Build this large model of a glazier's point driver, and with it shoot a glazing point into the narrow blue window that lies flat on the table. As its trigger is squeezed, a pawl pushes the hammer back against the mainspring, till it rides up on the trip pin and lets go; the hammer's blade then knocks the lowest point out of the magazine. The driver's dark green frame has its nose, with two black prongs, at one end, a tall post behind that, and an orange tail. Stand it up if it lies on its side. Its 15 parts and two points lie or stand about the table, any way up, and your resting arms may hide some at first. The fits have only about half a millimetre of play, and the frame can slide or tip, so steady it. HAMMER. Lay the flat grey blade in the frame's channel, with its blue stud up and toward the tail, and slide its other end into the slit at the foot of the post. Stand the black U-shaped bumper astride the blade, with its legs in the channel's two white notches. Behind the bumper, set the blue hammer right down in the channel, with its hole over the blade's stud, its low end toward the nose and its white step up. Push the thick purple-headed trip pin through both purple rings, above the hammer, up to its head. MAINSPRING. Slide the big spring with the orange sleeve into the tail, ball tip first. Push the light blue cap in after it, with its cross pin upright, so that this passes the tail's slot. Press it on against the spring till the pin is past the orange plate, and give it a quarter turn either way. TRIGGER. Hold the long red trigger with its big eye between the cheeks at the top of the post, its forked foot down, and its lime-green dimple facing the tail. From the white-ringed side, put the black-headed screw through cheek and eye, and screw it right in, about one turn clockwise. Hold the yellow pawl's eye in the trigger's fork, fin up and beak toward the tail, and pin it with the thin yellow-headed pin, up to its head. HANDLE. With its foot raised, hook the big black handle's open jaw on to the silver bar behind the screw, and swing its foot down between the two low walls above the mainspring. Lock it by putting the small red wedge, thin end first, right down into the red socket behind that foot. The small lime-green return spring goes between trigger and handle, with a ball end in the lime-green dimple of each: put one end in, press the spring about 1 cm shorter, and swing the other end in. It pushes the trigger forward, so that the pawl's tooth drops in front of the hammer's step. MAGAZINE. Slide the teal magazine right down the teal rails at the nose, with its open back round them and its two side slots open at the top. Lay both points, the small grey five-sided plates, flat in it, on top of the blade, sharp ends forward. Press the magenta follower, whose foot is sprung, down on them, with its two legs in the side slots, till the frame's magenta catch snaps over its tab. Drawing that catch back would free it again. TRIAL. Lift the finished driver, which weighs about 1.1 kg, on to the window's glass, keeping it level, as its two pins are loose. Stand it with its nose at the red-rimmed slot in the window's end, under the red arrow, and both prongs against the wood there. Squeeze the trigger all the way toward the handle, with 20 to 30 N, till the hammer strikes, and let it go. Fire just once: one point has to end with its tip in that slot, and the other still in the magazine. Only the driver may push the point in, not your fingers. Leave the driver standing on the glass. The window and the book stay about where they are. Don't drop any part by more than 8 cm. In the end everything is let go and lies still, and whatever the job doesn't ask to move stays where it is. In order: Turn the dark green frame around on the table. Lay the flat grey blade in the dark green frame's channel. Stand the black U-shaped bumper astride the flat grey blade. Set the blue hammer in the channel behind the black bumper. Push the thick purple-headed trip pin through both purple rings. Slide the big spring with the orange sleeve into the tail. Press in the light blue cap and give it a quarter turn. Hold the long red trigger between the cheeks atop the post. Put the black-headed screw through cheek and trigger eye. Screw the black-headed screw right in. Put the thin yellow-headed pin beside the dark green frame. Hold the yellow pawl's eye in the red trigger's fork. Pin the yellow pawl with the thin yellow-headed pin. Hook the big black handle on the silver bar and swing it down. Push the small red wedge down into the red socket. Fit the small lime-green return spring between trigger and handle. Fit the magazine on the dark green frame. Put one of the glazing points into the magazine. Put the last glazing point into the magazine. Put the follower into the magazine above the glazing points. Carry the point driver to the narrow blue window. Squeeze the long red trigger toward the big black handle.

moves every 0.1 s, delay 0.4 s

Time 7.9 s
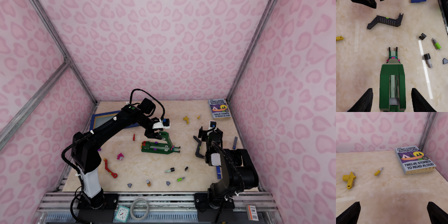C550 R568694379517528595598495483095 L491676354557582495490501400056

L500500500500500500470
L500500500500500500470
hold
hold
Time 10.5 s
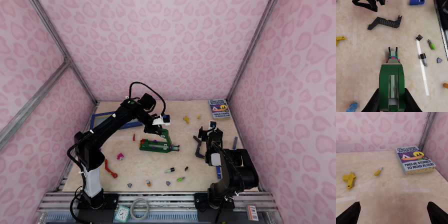C550 R568694379517528595598495483095 L491669354555583493490498400032

L501501502
L501502502
L501502502
L501502501
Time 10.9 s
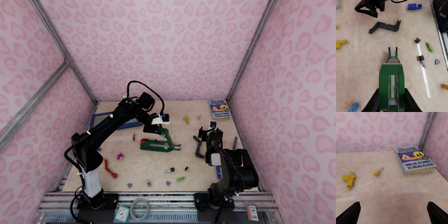C550 R568694379517528595598495483095 L491666353557582494490500400032

L500502501
L500503501
L500503501
L500502500
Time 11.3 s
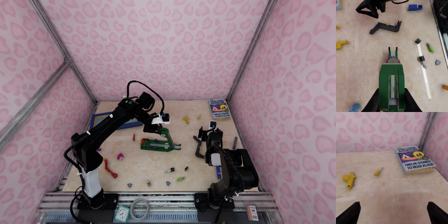C550 R568694379517528595598495483095 L491666354558581495490501400032

L499503500
L498502500500497501490
L497501499500494501490
L494499498500489501490
L492496497500484501490
L491492497501480501490
L492491499502478500490
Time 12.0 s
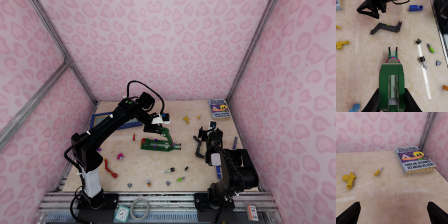C550 R568694379517528595598495483095 L491666354558581495492500400032

L492492502502477500490
L492494505502477501490
L492495507503476501490
L492496507503476501490
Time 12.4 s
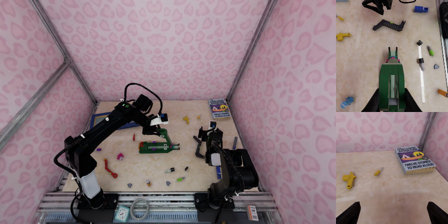C550 R568694379517528595598495483095 L489665351558581503508498400032

L492495507503475501490
L492494508504475501490
L492493509504474501490
L491494510505474501490
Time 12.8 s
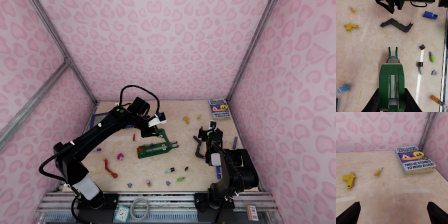C550 R568694379517528595598495483095 L487663349556582512525497403032

L490497511505473501490
L489500511505473501490
L489503512505473501490
L489504513506472501490
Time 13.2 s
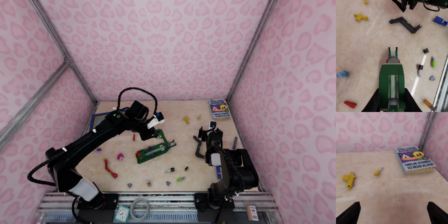C550 R568694379517528595598495483095 L484662347551583523546496412032

L489503514507472501490
L489502514507472500490
L488501514508472500490
L488500514508472500490
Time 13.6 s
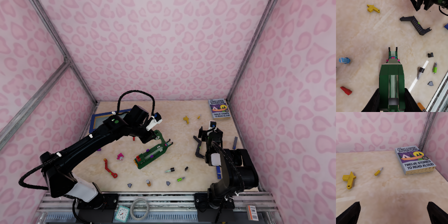C550 R568694379517528595598495483095 L482664345544584532564496423032

L487500514508471501490
L487500514508472501490
L488500515508477501490
L486500514508478502490
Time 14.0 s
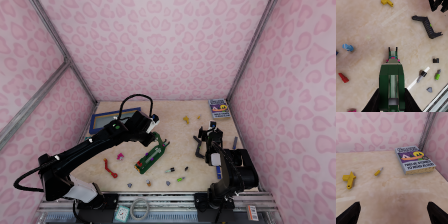C550 R568694379517528595598495483095 L480667343535585539578496438032

L485500514508478503490
L486499513508480503490
L486501511508481504490
L485502511507482505490
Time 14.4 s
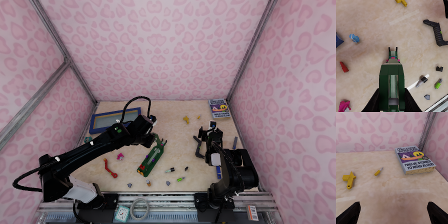C550 R568694379517528595598495483095 L479668343528585544588495453032

L485502511507485506490
L485502511507489506490
L486502512507491507490
L488502512507493507490
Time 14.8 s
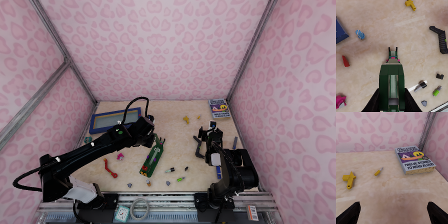C550 R568694379517528595598495483095 L478668343524584549593493465032

L488500512507493507490
L489500512507493507490
L489500511507494506490
L491501510506495506490
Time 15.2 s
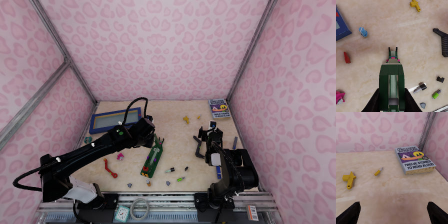C550 R568694379517528595598495483095 L478668343522584549595493469032

L492502508505496505490
L495500507504497504490
L497501505503498503490
L499501504
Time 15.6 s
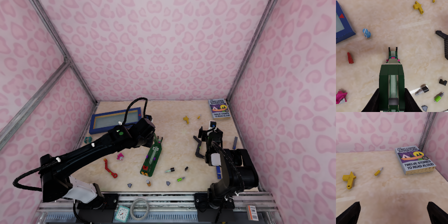C550 R568694379517528595598495483095 L476668344518583552596496472032

L500501502
L501501501
hold
hold
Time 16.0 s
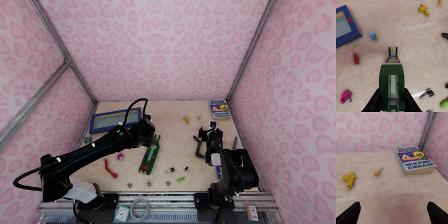C550 R568694379517528595598495483095 L475668346514582556597500474032

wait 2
L500504502
L499509503
L499508503
L499508502
L500506502
L501507503
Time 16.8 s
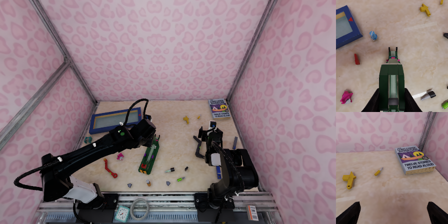C550 R568694379517528595598495483095 L475669346514582556597501474032

L500507502
L500507502
L500508502
L500505502
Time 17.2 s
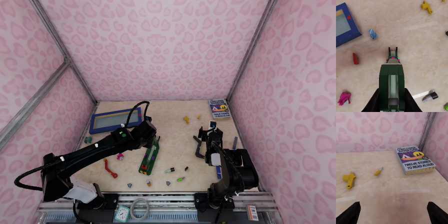C550 R568694379517528595598495483095 L475672346514582556597501474032

L500501502
L500499502
L500498502
L500499502
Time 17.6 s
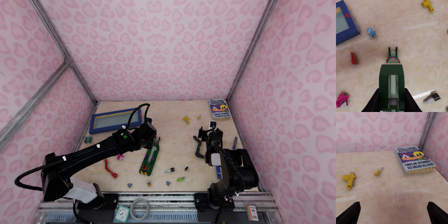C550 R568694379517528595598495483095 L475675346514582555597501474032

hold
hold
hold
hold
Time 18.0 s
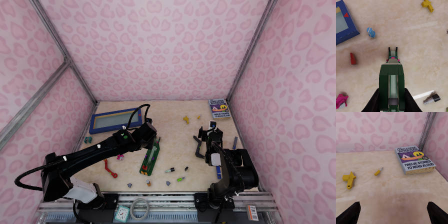C550 R568694379517528595598495483095 L475675346514582556597501474032

hold
hold
hold
hold
hold
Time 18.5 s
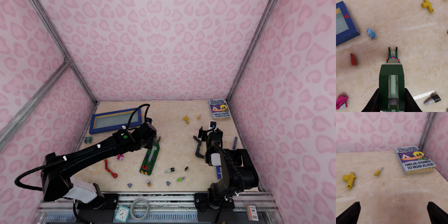C550 R568694379517528595598495483095 L475675347514582556597501474032

L501502497499501499490
L502504495
L502504495
L502501495
L501501495
L501501496
L500501496
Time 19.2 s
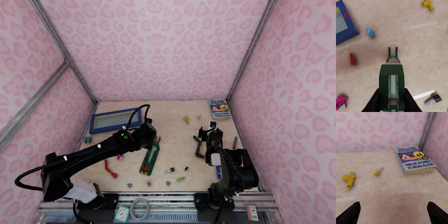C550 R568694379517528595598495483095 L475676346514582556596501474032

L501501496
L500501497
L500501497
L500501497
L500502497
L500502497
L500502498
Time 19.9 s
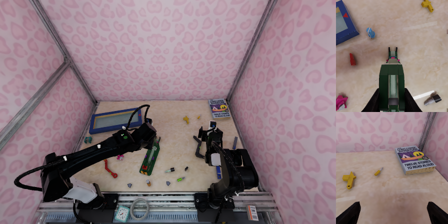C550 R568694379517528595598495483095 L475676346515582556596501474032

L500502498
L500502498
L500502498
L500502499
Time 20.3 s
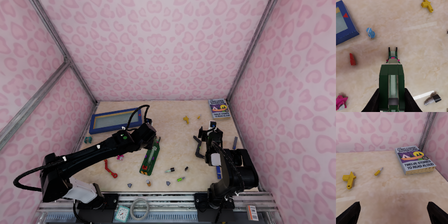C550 R568694379517528595598495483095 L475676346515581556596501473032

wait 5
L499501499498500500525
L499501499498500500525
L499501499499500500522
L498501499
L498501500
L497502500
L498502499
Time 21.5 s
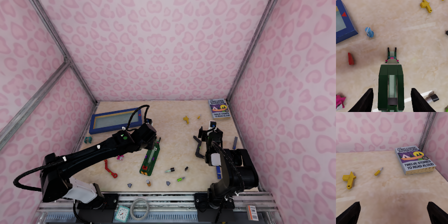C550 R568694379517528595598495483095 L476676346516582556597499474055

L498502499
L498502499
L498502499
L498502499
L499502499
L498501499
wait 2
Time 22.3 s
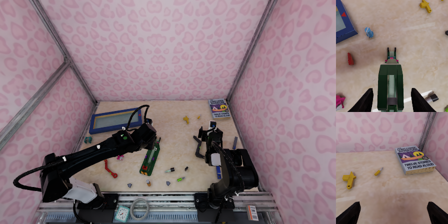C550 R568694379517528595598495483095 L476676346516581556596499474055

hold
hold
hold
R506502498497501501500 L499497497
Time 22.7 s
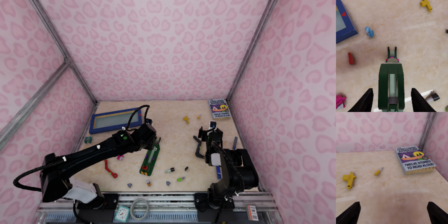C550 R568694379517528595598495483095 L475676346516582555596500473055

R511503495494502502500 L499494495499500500500
R520506490487504505484 L497486490
R526505487484505507484 L496478486
R528507485480505509476 L496474481
R527515482476505510484 L494475478
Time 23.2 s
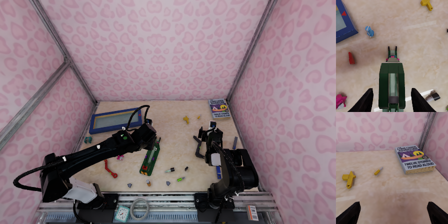C550 R570695378518531593598495482095 L475676345515582555596500473055

R524522478472504511477 L484495478497499500500
R522524475471504511484 L475513480494500501500
R513519479478502509492 L477519487494500501500
R509516481481501508484 L476529493491503501500
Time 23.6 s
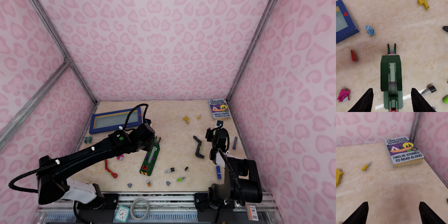C550 R580694375524544587597497475064 L474670340517582554596499471055

R508514482483500507484 L478533502489505500500
R513510484483501507491 L475539505487508500500
R510507488487501505500 L487529504491508499500
R509511486486501506495 L490527504491511497500
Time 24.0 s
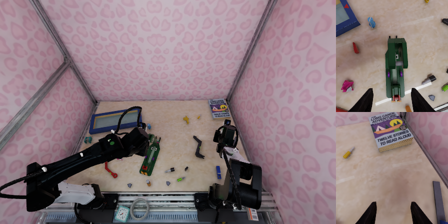C550 R587700370523564573595500470042 L467672334518585550595498470055

R509513484484501507495 L489528505491512496500
R514513483482501507500 L482535507489512496500
R510509487486500506500 L488528504491510497500
R512511483483501507500 L494525502492511497500
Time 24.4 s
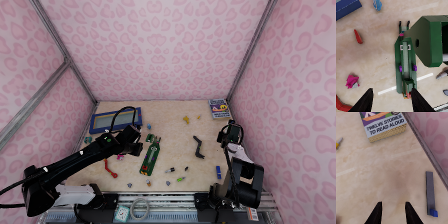C550 R592700367522573564594501466031 L459682336517591538594496467055

R515514478479502509500 L494526503492511497500
R521514476477503509500 L494523503493508498500
R518514475478503509500 L497518501495505499500
R510514475480501509500 L504510499498504498500
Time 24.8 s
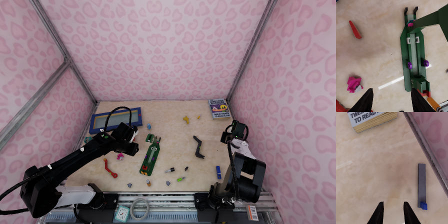C550 R597703364521582553593501463029 L452689337522594528592490461055

R506513477482501508500 L504508499498503498500
R504510479484501507500 L503508499
R504508481486501506500 L502508499
R503507482487500505500 L501508499
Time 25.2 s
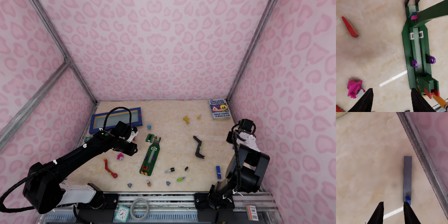C550 R606705360518591537591500458029 L449693339523595523590488457055

R503507482488500505500 L500505500
R503506483488501505500 L500502501
R503506484489501504500
R503505485490501504500
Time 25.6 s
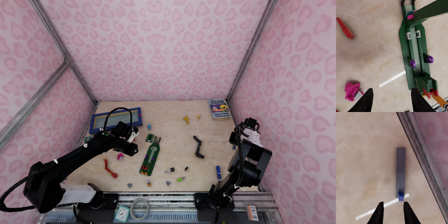C550 R608707358514595528590500456029 L450695338525595521588487455055

R501505485491500504500
R500504486492500503500
R498504488493499503500
R497503489494499502500
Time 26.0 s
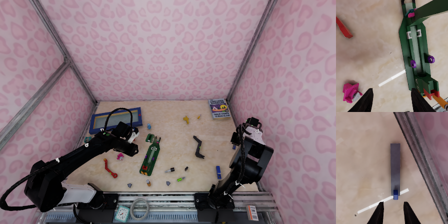C550 R610708356512597523589500455029 L450695338525595520589486456055

R498503490494499502500
R498503491495499502500
R498502492495500502500
R498502494497500502500
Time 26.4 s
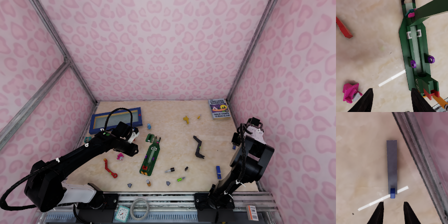C550 R611708355511597520589499455029 L450695338525595520589486456055

R499501496
hold
hold
hold
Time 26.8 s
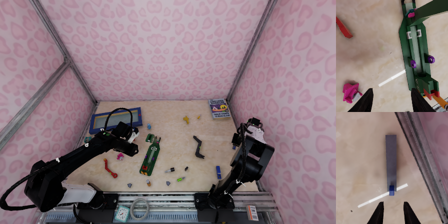C550 R610709353509598516589499455029 L450695338525595520589486456055

hold
R499502503
R497503504500499500500
R497507505
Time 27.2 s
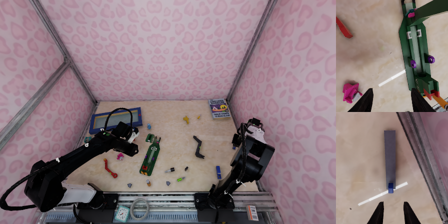C550 R610709353509598515589499455029 L450695338525595520589486456055

R497510507499499499500
R499513507
R499514508
R500512507
R500510505
R498511504
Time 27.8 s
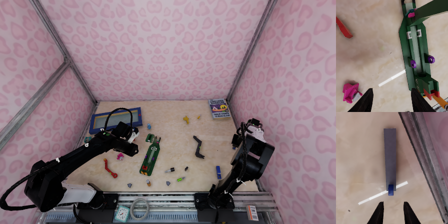C550 R610712353508599513590499456029 L450695338525595520589486456055

R497513502
R496512501
R496512500
R496510500
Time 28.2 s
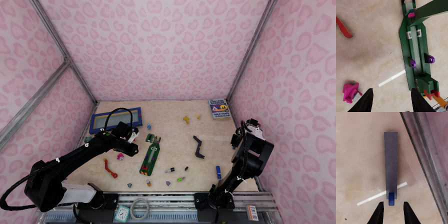C550 R611714355509599514590498456029 L450695338525595520589486456055

R496509499
R495508498
R495507498
R495507498
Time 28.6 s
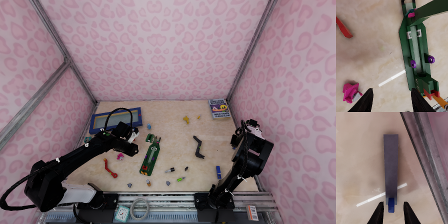C550 R611716355509599515590498456029 L450695338525595520589486456055

R495507498
R495507498
R496505498
R498503500
